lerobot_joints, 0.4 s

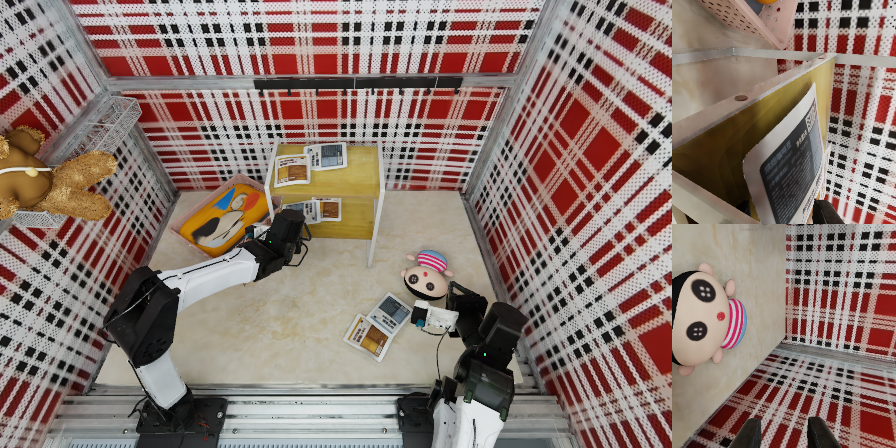R joints -27 19 29 -35 -26 -102, 219 -333 217, 92 2 -38, 38 1 92, 25. L joints -39 103 72 -2 -32 -107, 451 61 186, 88 -4 -47, 47 -4 88, 33. Camera -117 -64 881, 63 0 -77, 0 -100 -1
{"right_j1.pos": -26.7, "right_j2.pos": 18.8, "right_j3.pos": 28.9, "right_j4.pos": -35.3, "right_j5.pos": -26.4, "right_j6.pos": -102.1, "right_grip.pos": 28, "left_j1.pos": -38.8, "left_j2.pos": 103.4, "left_j3.pos": 72.3, "left_j4.pos": -1.8, "left_j5.pos": -31.8, "left_j6.pos": -107.4, "left_grip.pos": 37}

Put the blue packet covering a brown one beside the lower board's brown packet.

{"right_j1.pos": -26.7, "right_j2.pos": 18.8, "right_j3.pos": 28.9, "right_j4.pos": -35.3, "right_j5.pos": -26.4, "right_j6.pos": -102.1, "right_grip.pos": 29, "left_j1.pos": -43.1, "left_j2.pos": 90.9, "left_j3.pos": 63.0, "left_j4.pos": -2.9, "left_j5.pos": -22.3, "left_j6.pos": -102.2, "left_grip.pos": 43}
